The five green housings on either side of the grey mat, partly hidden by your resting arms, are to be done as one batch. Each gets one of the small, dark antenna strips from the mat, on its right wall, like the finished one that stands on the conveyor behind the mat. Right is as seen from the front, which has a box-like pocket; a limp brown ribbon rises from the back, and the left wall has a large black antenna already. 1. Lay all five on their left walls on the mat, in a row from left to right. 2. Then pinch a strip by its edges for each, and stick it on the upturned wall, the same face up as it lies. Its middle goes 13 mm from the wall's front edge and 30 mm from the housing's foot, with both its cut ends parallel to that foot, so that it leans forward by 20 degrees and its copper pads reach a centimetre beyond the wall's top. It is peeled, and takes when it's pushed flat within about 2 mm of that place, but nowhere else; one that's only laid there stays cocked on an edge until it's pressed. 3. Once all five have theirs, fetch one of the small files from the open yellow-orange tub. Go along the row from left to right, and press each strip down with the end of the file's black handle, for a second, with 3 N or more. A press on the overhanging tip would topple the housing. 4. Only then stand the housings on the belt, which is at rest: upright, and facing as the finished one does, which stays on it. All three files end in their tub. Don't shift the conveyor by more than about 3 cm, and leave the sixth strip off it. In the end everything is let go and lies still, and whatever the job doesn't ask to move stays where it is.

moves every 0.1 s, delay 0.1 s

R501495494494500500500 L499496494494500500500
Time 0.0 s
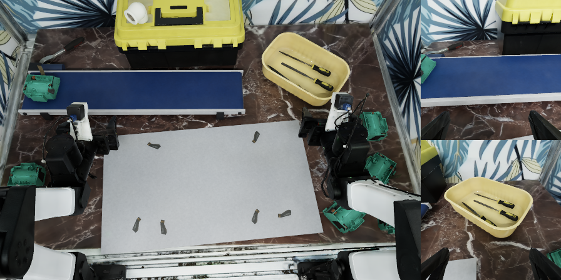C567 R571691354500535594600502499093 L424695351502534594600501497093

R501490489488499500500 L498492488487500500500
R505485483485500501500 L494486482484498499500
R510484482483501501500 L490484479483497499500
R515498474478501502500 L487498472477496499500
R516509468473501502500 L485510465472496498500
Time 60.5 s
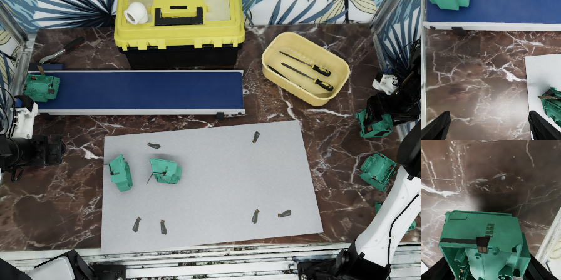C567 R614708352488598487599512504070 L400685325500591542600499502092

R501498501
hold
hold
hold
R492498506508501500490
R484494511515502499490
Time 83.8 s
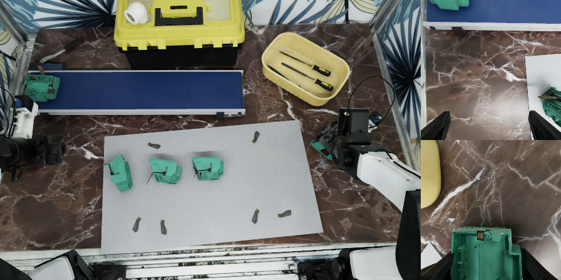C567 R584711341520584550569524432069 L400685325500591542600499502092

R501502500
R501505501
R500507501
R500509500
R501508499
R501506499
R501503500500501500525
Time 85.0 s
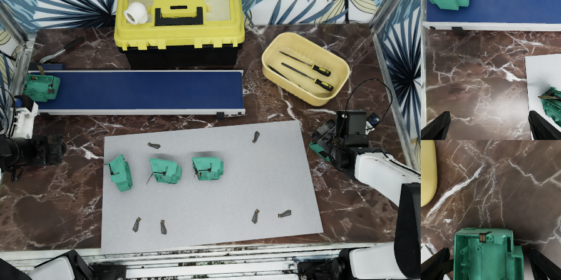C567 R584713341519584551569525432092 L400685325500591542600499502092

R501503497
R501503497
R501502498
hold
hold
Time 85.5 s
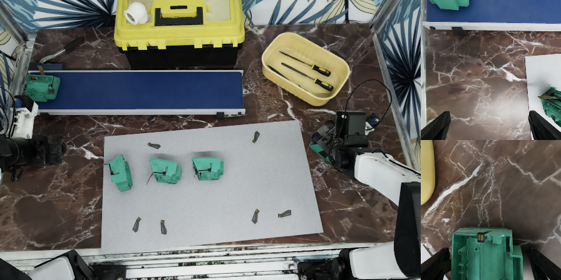C567 R584714341519584550569524432092 L400685325500591542600499502092

hold
R500496493498501500500
R499492487496501500500
R494486481495499501500
R490479478495497502500
R490474482494495506500
R491474485491494510500
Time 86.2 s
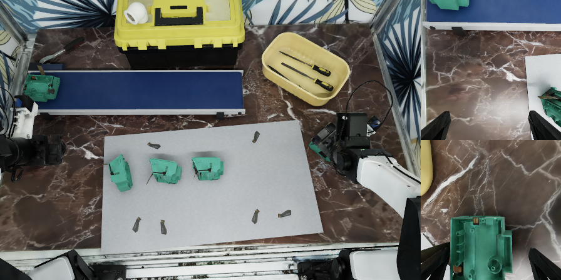C567 R583711336518587546569522431092 L400685325500591542600499502092

R494479493487493514500
R498482498485492517500
R499489498483491519500
R497495495480489521500
R495496493479488522500
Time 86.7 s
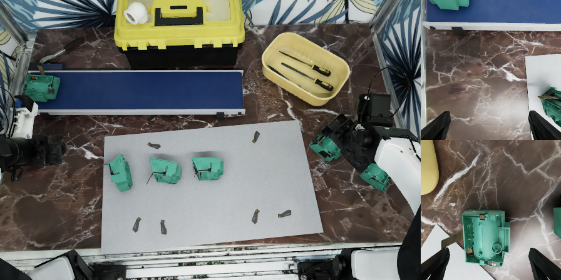C567 R584704336503594533568522431092 L400685325500591542600499502092

R494493495480488523500
R494491495480488523500
R494490493480489524500
R494490492480489524500
R494489492480490524500
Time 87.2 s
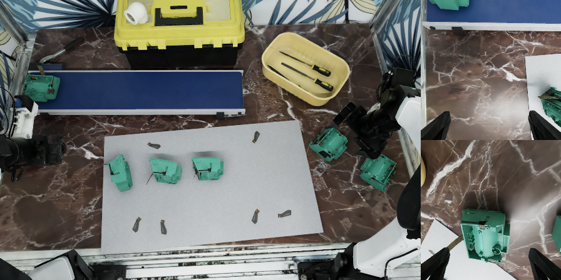C567 R588703340479597510570522431092 L400685325500591542600499502092

R494490493484492520500
R493490493488493517500
R493490492491495514500
R494490495493496512500
R496491498494497510500
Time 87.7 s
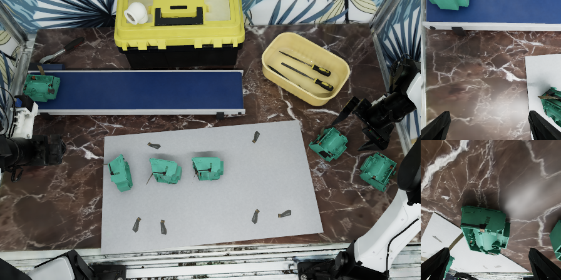C567 R589703341464593493571522433092 L400685325500591542600499502092

R497492499494498510500
R496492497495498509500
R495492495496499508500
R493492493497499506500
R493492494497500506500
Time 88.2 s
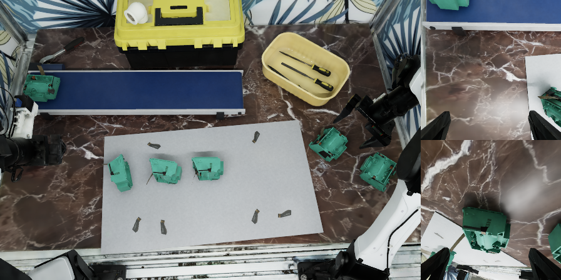C567 R590703343460591488571522433092 L400685325500591542600499502092

R494492496498500505500
R494492496498500505500
R495493497499500504500
R497496497499500503500
R498498498
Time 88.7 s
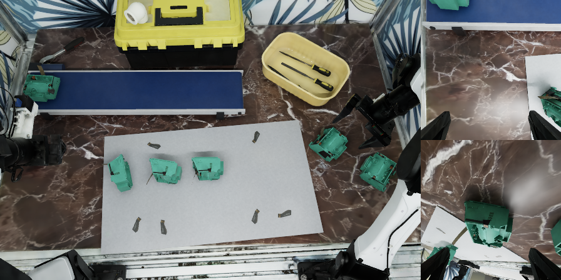C567 R589701342457589486570524433092 L400685325500591542600499502092

hold
hold
hold
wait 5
R496514500502500499500
R490526500503499499500
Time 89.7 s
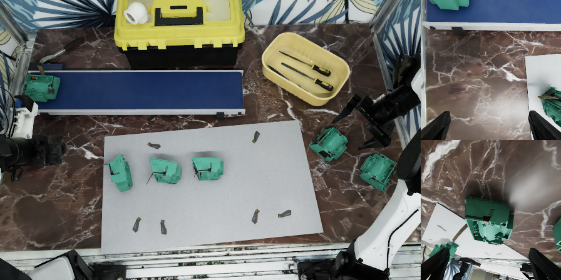C567 R588701341456589486570525433092 L400685325500591542600499502092

R485534496
R484532496502500499500
R488520502503500499500
R492512504503501499495
R494508504503501499495
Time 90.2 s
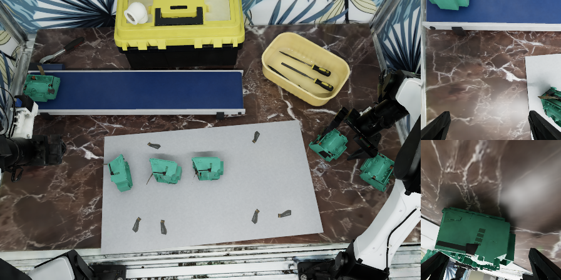C567 R584712339456588485571524434091 L400685325500591542600499502093

R493508500501501500492
R493506499500500500494
R494504500501501500492
R495503499500501500495
R495503498500501500493
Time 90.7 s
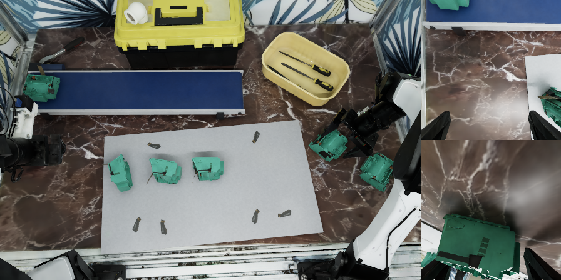C567 R584713339456589486571525434080 L400685325500591542600499502093

R496502499500500500495
R496502499500500500493
R497501498
R498501498500500500494
R499500498
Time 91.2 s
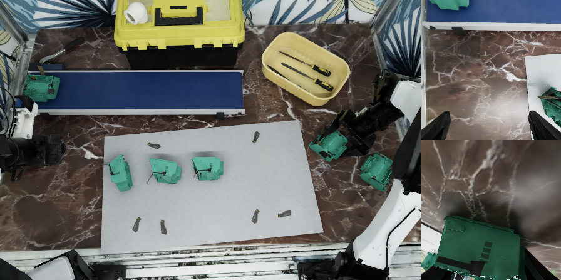C567 R582714339455588486571526434071 L400685325500591542600499502093

R500499498500500499487
R500500498500500499488
R500500498499500499488
hold
hold
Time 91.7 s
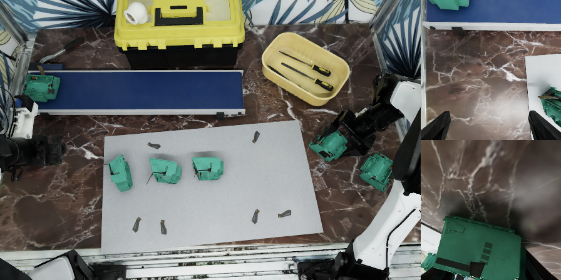C567 R582714339455589487570526433070 L400685325500591542600499502093

R501484498
R501468498
R501469499
R502472504
R502481504
R501487503
R501489504
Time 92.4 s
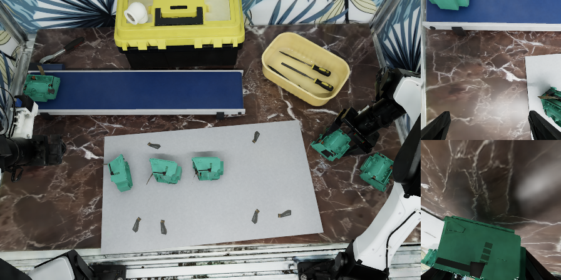C567 R582709337456588484571523433070 L400685325500591542600499502093

R502489505503500500490
R502490505503500500490
R502492505503500500490
R501495503
hold
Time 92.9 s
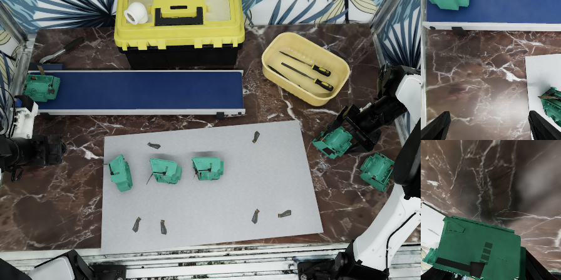C567 R582706338457589485571524434070 L400685325500591542600499502093

hold
hold
R494497503507495502490
R489494504514490504490
R483493503519485505490
R478495502522482506490
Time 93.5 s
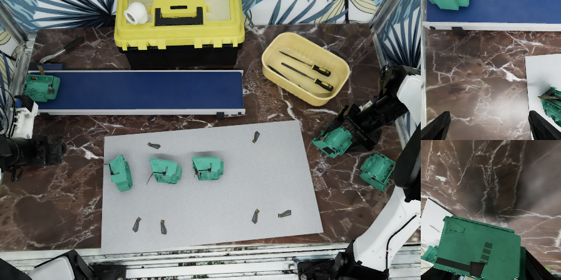C567 R582705338456589488573528438070 L400685325500591542600499502093

R475500502523481506490
R475503502523480506490
R476503503524481506490
R477502504525481506490
R476501504525481507490
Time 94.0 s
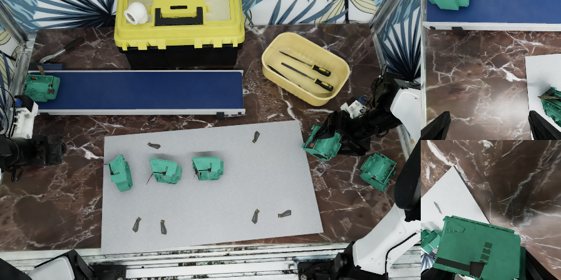C567 R573703335451587499582545464070 L400685325500591542600499502093

R476500505525481507490
R475500505525480507490
R475500505525480507490
R475500504525480507490
R475499504526481507490
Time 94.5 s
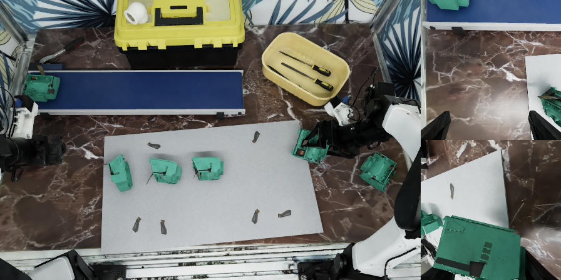C567 R564703333443582508582557500070 L400685325500591542600499502093

R475499504526481507490
R474498504526481508490
R474497504526480508490
R474498503526480508490
R474497502526480508490
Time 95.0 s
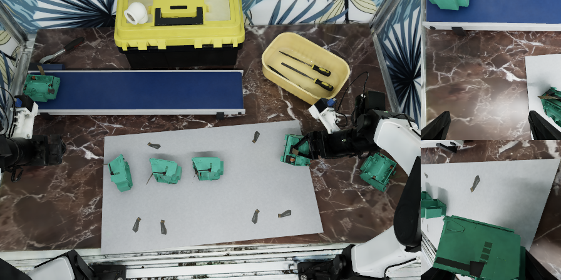C567 R557703331436576514575559529070 L400685325500591542600499502093

R474497502526481508490
R473496502526481508490
R473496502526481508490
R473495501526480508490
R474495501526480509490
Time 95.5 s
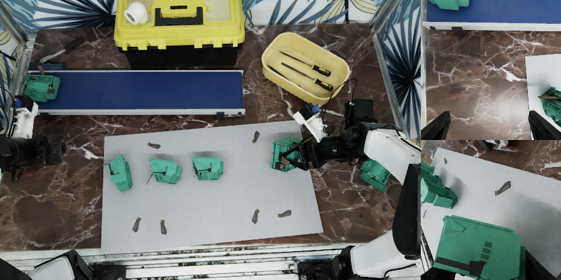C567 R548703329427566515560552562070 L400685325500591542600499502093

R474495500526480509490
R474495499526481509490
R473496497525480509490
R473496497525480509490
R474496497525480510490
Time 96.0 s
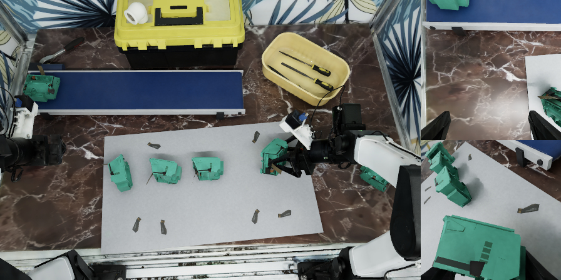C567 R540702327420558514541538583070 L400685325500591542600499502093

R474498496524481510490
R474500494522481510490
R474502493521481509490
R476503494520482509490
R478504494518483508490
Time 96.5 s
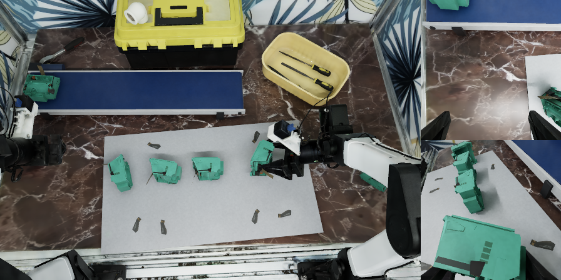C567 R532701326413549508518516597070 L400685325500591542600499502093

R483504495514487507490
R487507495510490506490
R490508496507493506490
R492511496505494506490
R492512495503495505490
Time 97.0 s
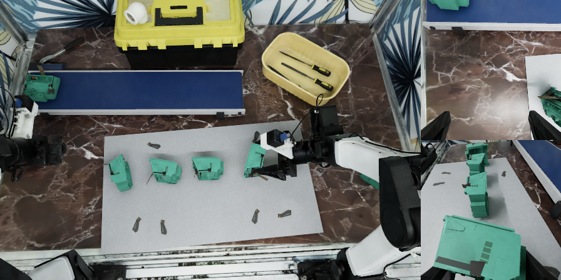C567 R527702325411545504505502600070 L400685325500591542600499502093

R492512494503495505490
R492511494502495505490
R493508494501496505490
R495506495500497504490
R496504495500498504490
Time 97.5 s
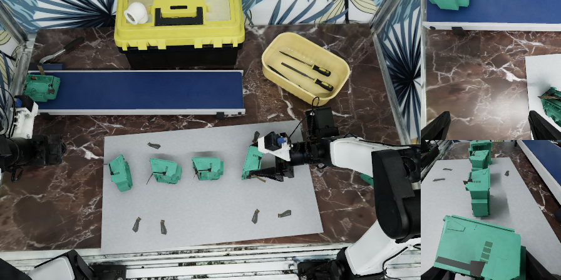C567 R526705325410544502502499600070 L400685325500591542600499502093

R496504495500498504490
R496504495500498504490
R496504495499498504490
R498503497
hold
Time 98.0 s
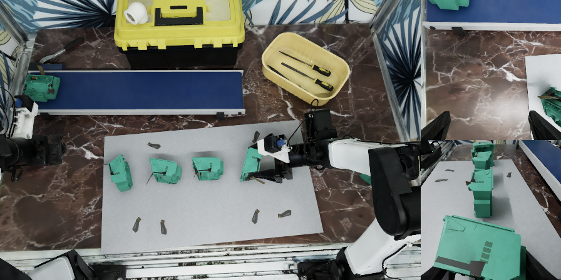C567 R525706324409542500500499600070 L400685325500591542600499502093

hold
hold
R500503500
R500506500
R500509500
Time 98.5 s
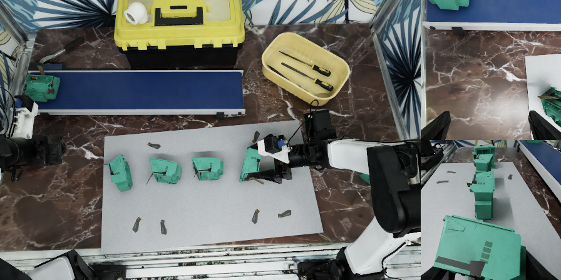C567 R525706323408540500499498600070 L400685325500591542600499502093

R501509500
R501508500
R501506500
R500504500500501499525
R500502501500501499525
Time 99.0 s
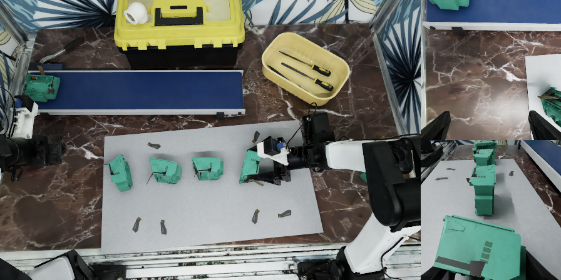C567 R525708323408540500499499600072 L400685325500591542600499502093

R501502501500501499518
R501502501
R501502500
R501502500
R501502500
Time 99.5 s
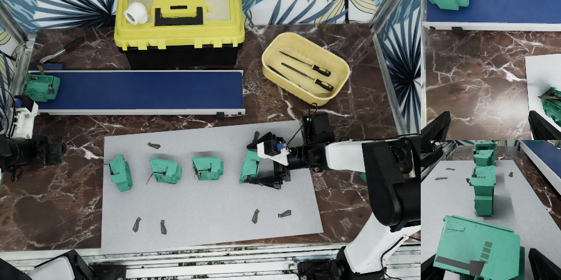C567 R525708323408539500499498600092 L400685325500591542600499502093

R501502500
R501502500
R501502500
R501502501
R501502501
hold
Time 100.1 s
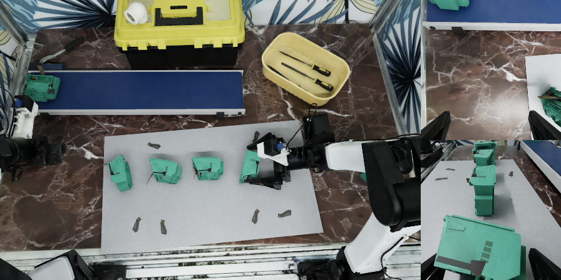C567 R525709323408540500500499600092 L400685325500591542600499502093

hold
hold
hold
hold
R506497496499498499500
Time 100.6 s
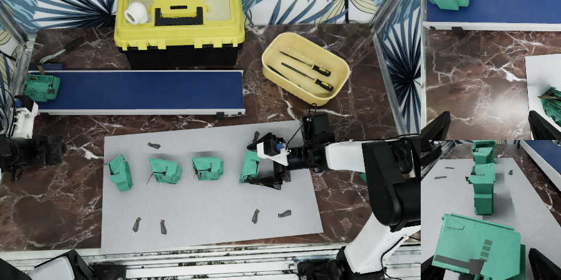C567 R525709323409540500500499600092 L400685325500591542600499502093

R511495491498497499500
R518489495498498500500
R523484502500500500500
R527480507502505500500
R529477509503509500500
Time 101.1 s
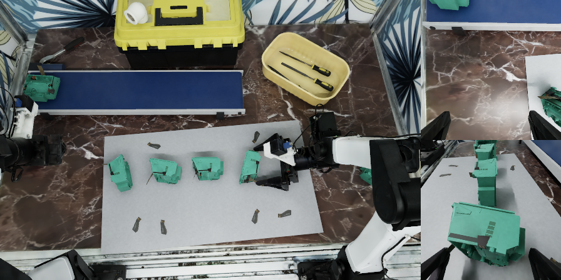C567 R530708323409542499500502600092 L400685325500591542600499502093

R528478504502515498500
R527482499501519497500
R525487494499523496500
R526489499499525496500
R527490504500527496500
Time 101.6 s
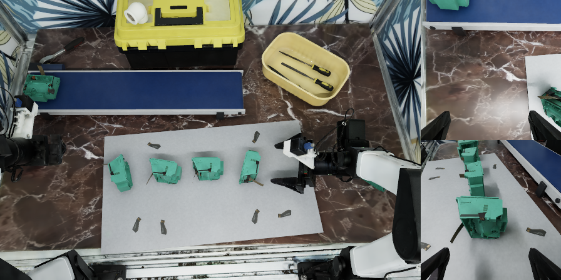C567 R541702321413545518521501598092 L400685325500591542600499502093

R527491506500528495500
R528493505499528495500
R529493505499528495500
R530495506499529495500
R530497504499529495500
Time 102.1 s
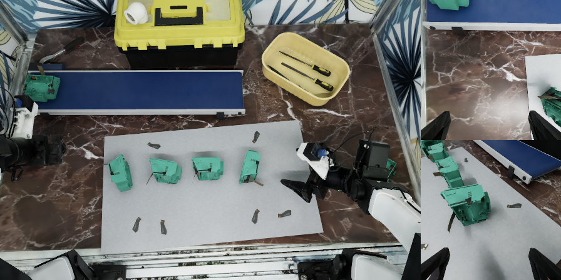C567 R550700319427551544552501585092 L400685325500591542600499502093

R531498503499529495500
R533498503500530495500
R534498503500530495500
R534499502500530494500
R535499501499531494500
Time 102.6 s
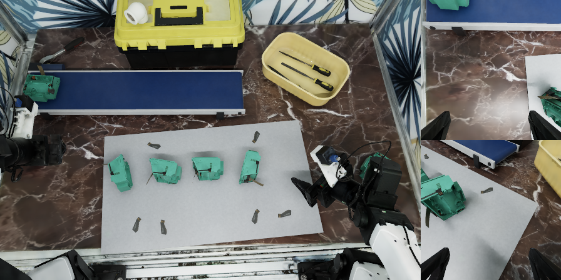C567 R560700318449556565578497563092 L400685325500591542600499502093

R535500500499531495500
R536500499499531495500
R535501498499531495500
R535499498500531494500
R535498497500532494500
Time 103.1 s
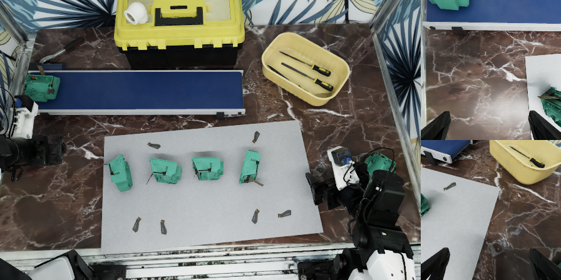C567 R571699317479558579594490533092 L400685325500591542600499502093

R537497497501532494500
R538495497502533494500
R538495497503533494500
R537494497504532494500
R537494498506533495500
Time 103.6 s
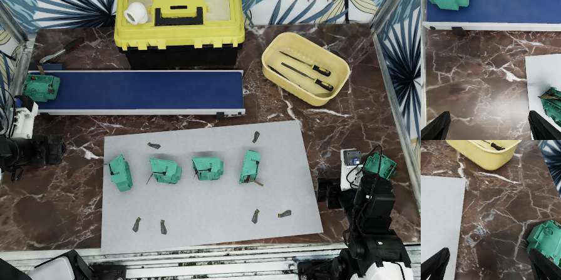C567 R580700315509561579599484501092 L400685325500591542600499502093

R537494498506533495500
R535496498506531495500
R534495499507530494500
R532494500508529494500
R528494501509526494500
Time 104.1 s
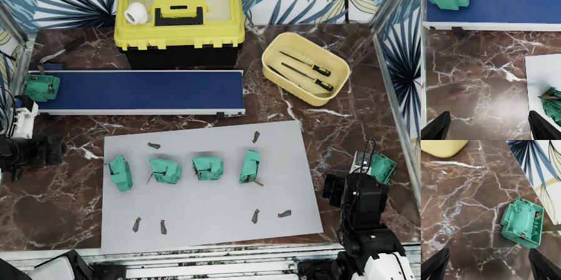C567 R590704313537562569593477471092 L400685325500591542600499502093

R524492503510523495500
R521491504510519496500
R517490505510515496500
R515490505509513497500
R513490505509512497500
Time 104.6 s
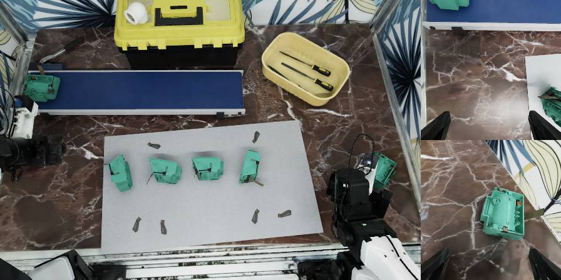C567 R596707311553561559584472453092 L400685325500591542600499502093

R513492504508512497500
R513492505508511496500
R511490506508509497500
R508487507509507497500
R506485508509505498500
